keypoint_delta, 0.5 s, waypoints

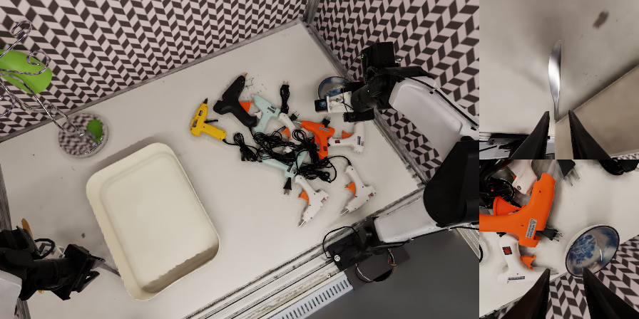R 306 669 374, -3 96 29, -11 -29 95, 46. L -359 707 -56, 26 97 0, 39 -11 91, 27. Camera 750, 0 95 31, 100 0 0

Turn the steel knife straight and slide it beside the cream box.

R500500500500499504501501496 L501528504521496478516491470
